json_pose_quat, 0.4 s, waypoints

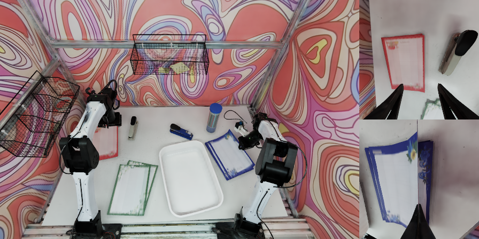R 382 -384 56, 11 24 -96, 34 -92 -19, 1. L 482 317 131, 20 18 -96, 18 -97 -14, 66. Camera -99 -41 883, 64 -1 -77, -1 -100 0
{"right": {"position": [0.382, -0.384, 0.056], "rotation": [0.111, -0.977, -0.167, -0.075], "gripper": 0.001}, "left": {"position": [0.482, 0.317, 0.131], "rotation": [0.082, -0.988, -0.083, -0.106], "gripper": 0.066}}

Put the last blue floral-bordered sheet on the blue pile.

{"right": {"position": [0.383, -0.398, 0.032], "rotation": [0.086, -0.981, -0.163, -0.068], "gripper": 0.000}, "left": {"position": [0.482, 0.317, 0.132], "gripper": 0.067}}
